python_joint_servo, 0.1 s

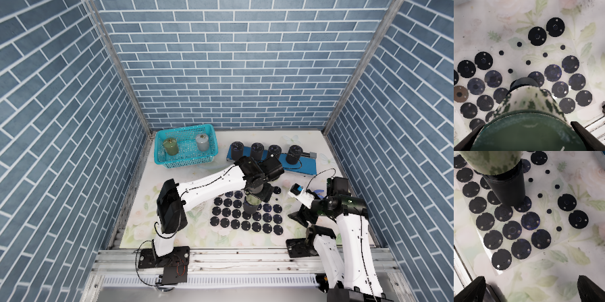R joints -17 34 38 -77 -35 -63, 125 -241 148, 37 48 -80, 79 -62 0, 86. L joints -67 111 107 -69 -9 -31, 191 -84 188, 26 -20 -95, -58 -82 1, 78. Camera -154 53 883, 63 -3 -78, -6 -100 -1
right.servo_j([-0.296, 0.585, 0.659, -1.352, -0.602, -1.108])
right.gripper.move(0.086)
left.servo_j([-1.177, 1.932, 1.870, -1.204, -0.157, -0.541])
left.gripper.move(0.078)

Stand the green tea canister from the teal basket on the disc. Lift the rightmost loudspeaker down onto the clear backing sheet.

left.servo_j([-1.179, 1.938, 1.828, -1.187, -0.170, -0.541])
left.gripper.move(0.066)
